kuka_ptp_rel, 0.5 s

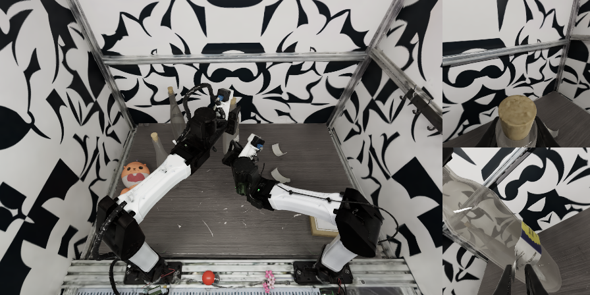R joints 55 95 63 26 48 43, 374 8 286, 99 12 -6, 6 -79 -61, 13. L joints -34 91 86 5 -6 1, 430 16 412, 87 -50 -3, -50 -87 -2, 31. Camera -129 54 887, 63 0 -78, 0 -100 -1

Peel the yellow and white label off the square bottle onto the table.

R: PTP_REL {A1 -10.74, A2 -12.81, A3 -12.20, A4 0.36, A5 -16.37, A6 -0.46}
R: GRIP(0.0)
L: PTP_REL {A1 -0.33, A2 0.10, A3 0.02, A4 0.13, A5 -0.95, A6 0.08}
L: GRIP(0.0)
